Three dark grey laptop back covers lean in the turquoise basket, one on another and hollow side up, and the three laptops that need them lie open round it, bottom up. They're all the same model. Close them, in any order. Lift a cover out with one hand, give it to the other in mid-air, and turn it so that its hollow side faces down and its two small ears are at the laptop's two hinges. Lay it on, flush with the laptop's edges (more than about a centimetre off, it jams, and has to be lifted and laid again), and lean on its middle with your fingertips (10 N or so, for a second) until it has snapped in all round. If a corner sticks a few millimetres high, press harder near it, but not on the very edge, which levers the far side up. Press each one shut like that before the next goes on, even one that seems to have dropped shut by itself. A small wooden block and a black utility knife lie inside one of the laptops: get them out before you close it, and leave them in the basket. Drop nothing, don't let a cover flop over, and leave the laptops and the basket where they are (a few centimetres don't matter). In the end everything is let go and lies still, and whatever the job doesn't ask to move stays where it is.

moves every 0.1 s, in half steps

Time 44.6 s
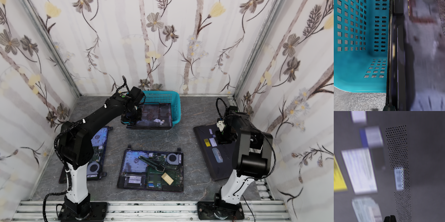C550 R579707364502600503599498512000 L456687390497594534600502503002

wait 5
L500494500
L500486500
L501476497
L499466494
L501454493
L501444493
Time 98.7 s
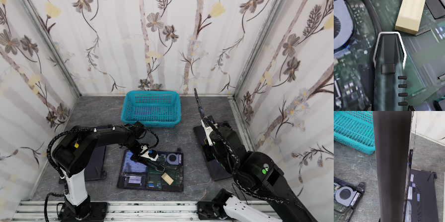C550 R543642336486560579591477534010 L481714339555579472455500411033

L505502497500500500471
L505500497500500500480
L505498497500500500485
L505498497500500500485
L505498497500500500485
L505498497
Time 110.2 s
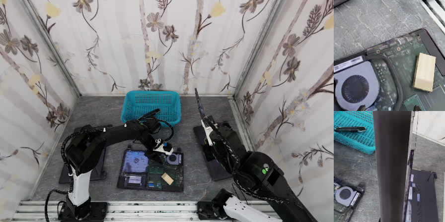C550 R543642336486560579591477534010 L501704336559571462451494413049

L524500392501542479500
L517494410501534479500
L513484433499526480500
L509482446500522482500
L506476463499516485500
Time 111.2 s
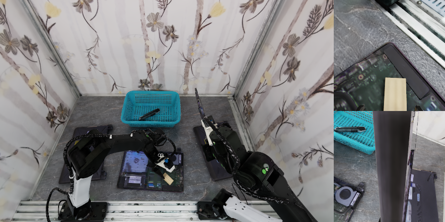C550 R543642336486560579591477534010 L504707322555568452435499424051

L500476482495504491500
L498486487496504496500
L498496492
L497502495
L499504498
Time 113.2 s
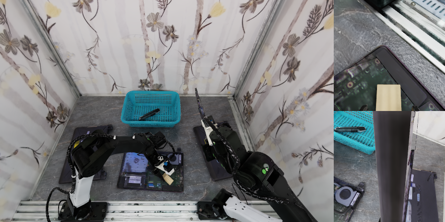C550 R543642336486560579591477534010 L504712319555565448432499427044

L499534503
L498528501503500501486
L498526501503500501487
L496522500501500502473
L496518500501500502479
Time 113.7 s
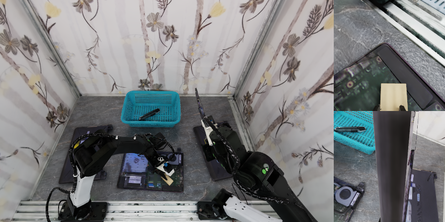C550 R543642336486560579591477534010 L505714319556564448432500427015

L495518498502500504489
L495518498
L493518499
L493518499
L493516499502500504491
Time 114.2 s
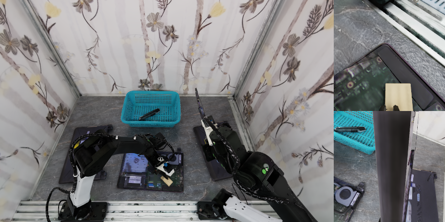C550 R543642336486560579591477534010 L505714319557564448432501427005

L493514499502500504491
L490504498
L489494496499500507500
L489470496499498507500
L489448496499498507500
L492438497
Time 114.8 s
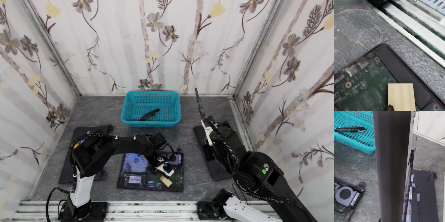C550 R543642336486560579591477534010 L504714319555565448432499427000

L496430502
L507432505504500496500
L511438508504500491500
L513444507504500491500
L513448507504500491500
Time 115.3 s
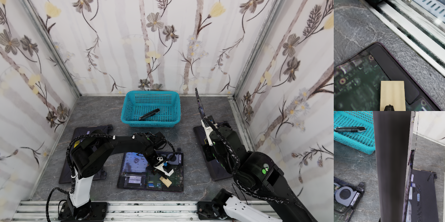C550 R543642336486560579591477534010 L502711318552567447432495427000

L513448509505500488500
L515448508505500488500
L513454509505500488500
L509468504503500492500
L504486500
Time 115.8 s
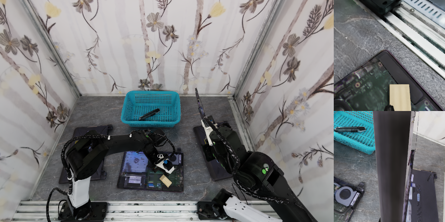C550 R543642336486560579591477534010 L504705320555567450432501427000

L500498496
hold
hold
hold
hold
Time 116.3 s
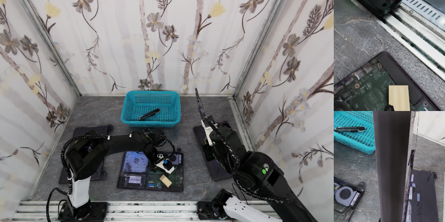C550 R543642336486560579591477534010 L504705319555566449432500427000

hold
hold
hold
L496510497500500500516
L493516495500500500516
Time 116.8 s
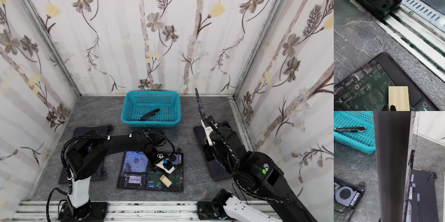C550 R543642336486560579591477534010 L504705319555565449432500427009

L489522492500500500529
L489524492500500500517
L490524494502500499527
L491522496502500499519
L494528496502500499510
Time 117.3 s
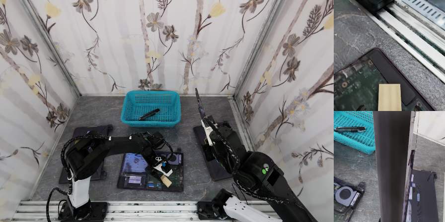C550 R543642336486560579591477534010 L502709317555565448432498427050

L497534499
L498538501
L498542501
L498544501
L498544501
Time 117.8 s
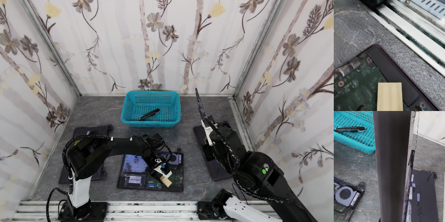C550 R543642336486560579591477534010 L502712317556565449432501427050

L496540502499500503494
L496538500499500503494
L495534498499500503475
L495530498499500503479
L495524498499500503489
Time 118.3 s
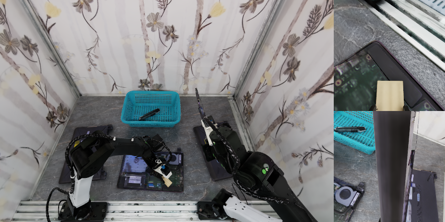C550 R543642336486560579591477534010 L502714317556565449432501427027

L495524498
L492524497
L492524497
L492524497498500505479
L492524497499500507490
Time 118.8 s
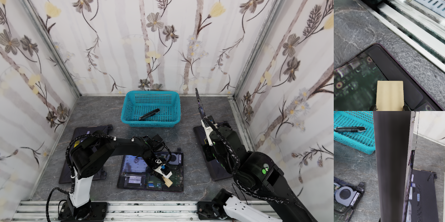C550 R543642336486560579591477534010 L503714317557563448432502427027

L490524498502498508490
L489524501502498508490
L489524501503498510490
L487520502503498510490
L487518502504498512490
L487504502503498510490
L487492502503498510490
L487470502503498510490
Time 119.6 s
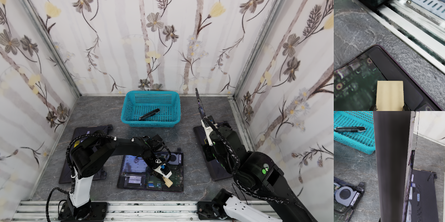C550 R543642336486560579591477534010 L503714317558562447432502427027

L489450501503498510490
L490440503505498509490
L498430505506500504490
L506432508507500496490
L508442507508500494490
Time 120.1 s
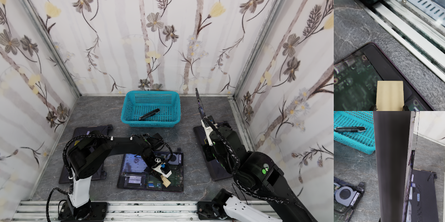C550 R543642336486560579591477534010 L500711316553566447432496427027

L507452505507500492490
L508456507507500492490
L510456506507500492490
L510456506507500492490
L510460506505500493490
